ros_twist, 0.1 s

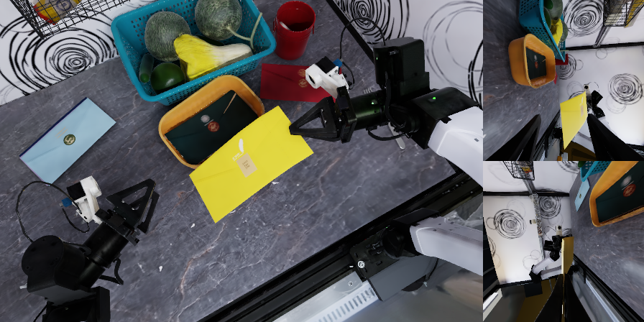R 279 -178 243, 30 93 -21, -9 -19 -98, 2. L 318 103 179, 46 -87 -18, 2 -19 98, 69. Camera 138 11 743, 26 -14 -96, -48 -88 0

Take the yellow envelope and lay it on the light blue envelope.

right_twist: {linear: {x: 0.033, y: 0.066, z: -0.014}, angular: {x: 0.19, y: 0.01, z: 0.01}}
right_gripper: {position: 0.000}
left_twist: {linear: {x: 0.008, y: 0.056, z: 0.019}, angular: {x: -0.14, y: 0.03, z: 0.06}}
left_gripper: {position: 0.070}
